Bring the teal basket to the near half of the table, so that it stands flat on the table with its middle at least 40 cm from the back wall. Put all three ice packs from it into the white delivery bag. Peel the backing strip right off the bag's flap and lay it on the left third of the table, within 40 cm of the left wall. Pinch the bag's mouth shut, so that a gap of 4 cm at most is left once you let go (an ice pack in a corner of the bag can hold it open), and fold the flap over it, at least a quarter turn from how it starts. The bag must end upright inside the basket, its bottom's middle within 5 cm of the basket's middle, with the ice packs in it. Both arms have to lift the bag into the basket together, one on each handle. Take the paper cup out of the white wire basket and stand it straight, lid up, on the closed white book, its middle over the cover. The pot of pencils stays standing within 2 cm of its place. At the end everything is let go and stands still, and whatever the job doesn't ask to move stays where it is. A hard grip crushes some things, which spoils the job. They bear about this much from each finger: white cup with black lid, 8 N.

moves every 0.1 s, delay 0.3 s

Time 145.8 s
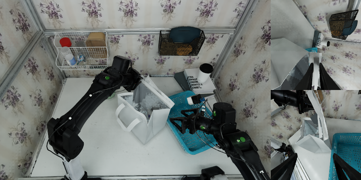C549 R543651343429540558571538560088 L505640392560559554550420532013

L498476500505500496500
L498475501506500496500
L499477501505500496500
L499481501504500497500
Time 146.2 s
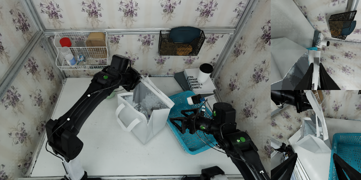C549 R543651343429540558571538560088 L504639391560559554550420532013

L500489501503500498500
L500497501
L501502501
L501503502
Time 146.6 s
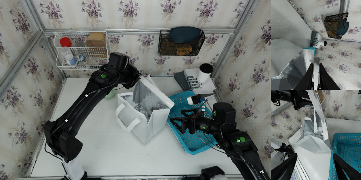C549 R543651343429540558571538560088 L503634391561555557548417529013

L501504502
L501504501
L500504501
L500505501
